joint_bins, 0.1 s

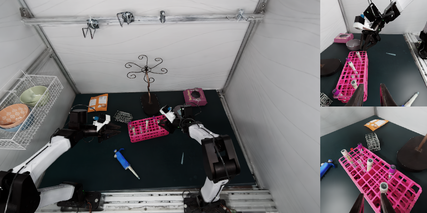R joints 14 100 58 0 -47 -23, 387 -81 132, 31 83 -46, 90 -42 -16, 27. L joints -5 71 46 -17 65 41, 276 132 219, 24 -93 -28, -97 -24 -3, 28. Camera -112 -110 876, 64 5 -77, 6 -100 -1

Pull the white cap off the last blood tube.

143 122 121 136 156 149 76 128 128 128 128 128 127 78
